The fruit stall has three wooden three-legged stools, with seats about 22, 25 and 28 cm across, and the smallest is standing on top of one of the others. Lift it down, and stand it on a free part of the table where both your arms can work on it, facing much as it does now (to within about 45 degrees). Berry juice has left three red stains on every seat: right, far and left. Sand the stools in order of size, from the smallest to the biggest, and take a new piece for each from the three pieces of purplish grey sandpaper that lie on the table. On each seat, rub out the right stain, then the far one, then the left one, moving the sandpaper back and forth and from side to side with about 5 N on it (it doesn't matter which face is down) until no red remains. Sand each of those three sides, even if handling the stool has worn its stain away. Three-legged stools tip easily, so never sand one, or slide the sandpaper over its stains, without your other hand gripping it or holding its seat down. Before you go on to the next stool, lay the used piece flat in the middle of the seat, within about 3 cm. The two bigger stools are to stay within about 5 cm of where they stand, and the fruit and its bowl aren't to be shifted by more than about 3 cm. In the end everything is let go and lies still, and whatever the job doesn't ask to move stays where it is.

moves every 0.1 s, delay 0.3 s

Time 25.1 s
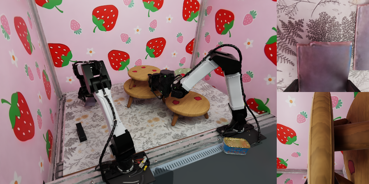C530 R516600471461502592503600499019 L423641464499597523600499505068

R486429484506496520490 L504486486500502499490
R475431474506493520490 L506486481499502498490
R477432475506493521490 L505484483
R478436475506493521490 L503480487
R477446473505493519490 L505479486501501499490
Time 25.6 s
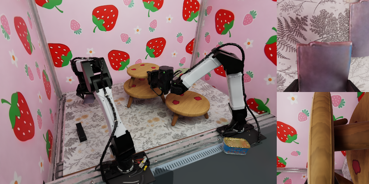C530 R513595470459502591505600500019 L424635460499597523600500503068

R472450468504492518490 L507479482500502498490
R469451465504491518490 L508479480499502497490
R471453457503489517490 L507477479500502497490
R475454454503489517490 L508477478500502497490
R479454457502490517490 L509479479500502497490
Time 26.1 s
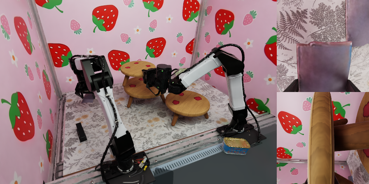C530 R504590461451499587501600501019 L424628455498597524600502502068

R481453455502490518490 L510479479500502497490
R484453453502490518490 L510479479500503497490
R486454455501490519490 L510481480500502497490
R489459453501490519490 L510480480500502497490
R493465453500491519490 L510480479500502496490
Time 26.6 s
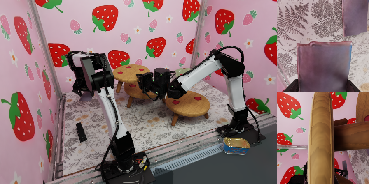C530 R497590445441500581502600502019 L425621449498597524600502500068

R495468456500491519490 L510481480499502496490
R500477458499492518490 L510480479499503496490
R504485461499492518490 L511479479500503496490
R505488465498493518490 L511478480500503497490
R507492467498494519490 L512476481501503497490
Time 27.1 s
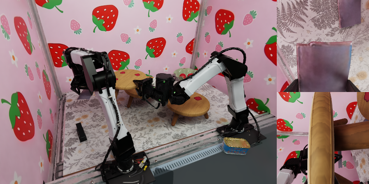C530 R494592429431500573502600502019 L426615443499597523600502498068

R508492468497494520490 L513477481501503497490
R509491470497495520490 L514478481501504497490
R509492472497495519490 L516478482501505497490
R509492474497496519490 L520479482500506497490
R509494476496497518490 L522480483500507496490
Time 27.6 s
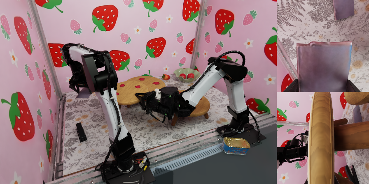C530 R498607417425503566506600503019 L428608437499597523600502494068

R508496477496497518490 L528483485500510496490
R508498477496498517490 L534485488500513496490
R506492481496499518490 L532488490500512496490
R505492485496500517490 L539493496499515496490
R504493488495500517490 L543498500499517496490
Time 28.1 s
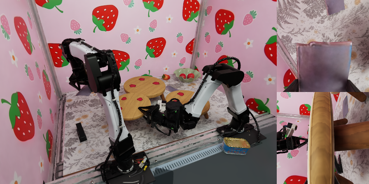C530 R501621410421505561510599505019 L433602432501597524599503486068

R502494492495501517490 L549502503499519496490
R501499493495501514490 L550502504499519496490
R500502493496501511490 L549500503500519496490
R500505493497500508490 L549500503500519497490
R499502492499500506490 L536500500500514497490
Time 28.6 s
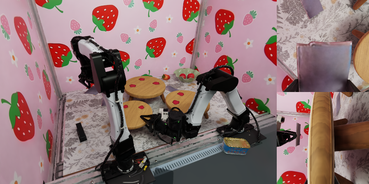C530 R503629407421503561506600503019 L447601433506597522593502464068

R498505491499499504490 L537499498500513497490
R497507491 L539499497501513497490
R497508491 L536500496500512497490
R497508491 L541498495501513497490
R496507491 L542498493501512497490
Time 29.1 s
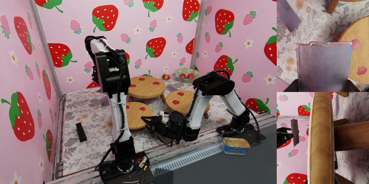C530 R504631408421500562500600500019 L462602434511598519584501446068

R496507491 L541499490500511497490
R496507491 L544498489500512497490
R496507491 L543498488500511497490
R496507491 L543499486499510497490
R497507492 L544500485499509497490
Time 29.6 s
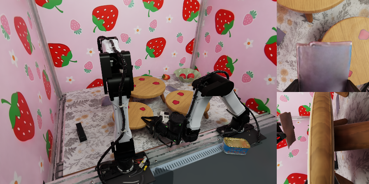C530 R504631408421500562500600500019 L478602431514597517572502431068

R497507492 L543502485499508497490
R497507492 L535502487499505497490
R498507493 L530506489499504497490
R498507493 L525509491499502498490
R498507493 L521510493499502498490
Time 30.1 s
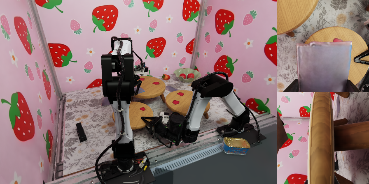C530 R504631407423498563499600501019 L495602426518597514558501419068

R498507493 L514511496
R498507493 L507512499
R498507493499497499490 L504513499500497498490
R498507493498498499490 L503508500500497498490
R498507493498498499490 L502506501
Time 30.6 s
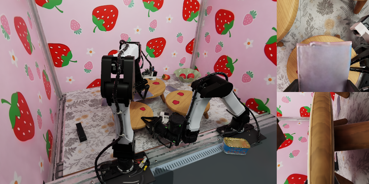C530 R504631407423498563499600502019 L502606423519597513554501416068

R498507493498497499490 L502506501
R498507493498497499490 L502508499
R498507493499498499490 L502509499
R498507494 L502508499
R498507493 L502505500
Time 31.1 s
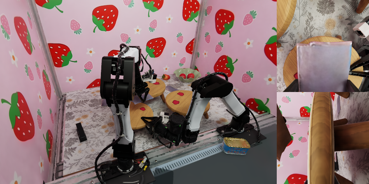C530 R504631407423498563499600502019 L502610423519597513554501416068

R498507493498497499490 L502502499
R498507494498497499490 L502500499
R498507493499497499490 L502500498
R498507493499497499490 L502500498
R498507493498497499490 L502500498
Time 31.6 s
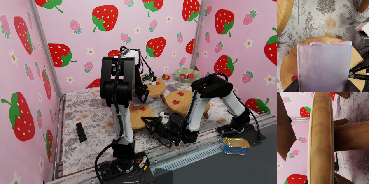C530 R504631407423498564499600502019 L502612424519597514554501416068

R498507493498497499490 L502500498
R498507493498497499490 L502500498
R498507493499497499490 L502500498
R498507493499497499490 L502500498
R498507493498497499490 L501500498
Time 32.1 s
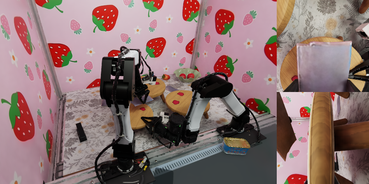C530 R504631407423498564499600502019 L502612424519597514556501417068

R498507493498497499490
R498507493499497499490
R498507493498497499490
R498507493498497499490
R499506495498497499490 L502512501
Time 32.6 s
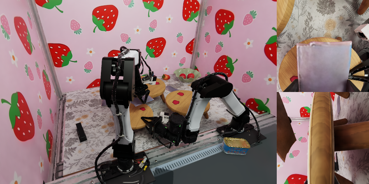C530 R504631407423498564499600502019 L503612423520597514556500417068

R499506497498497499490 L503523504
R499505498498497499490 L505532507
R500505500498497499490 L506533513
R500505500498497499490 L505528514
R500505499498497499490 L503524514
R500505499498497499490 L502518513
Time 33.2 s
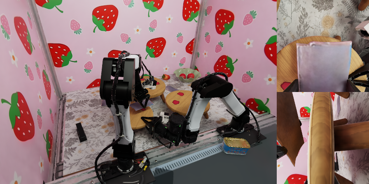C530 R504631407423498564499600502019 L503620422520597511556498417068

R500505499498497499490 L502514511
R500505499498497499490 L502510509501500501518
R500505499498497499490 L501507507500500501518
R500505499498497499490 L501497506500500501513
R500505499498497499490 L500488506
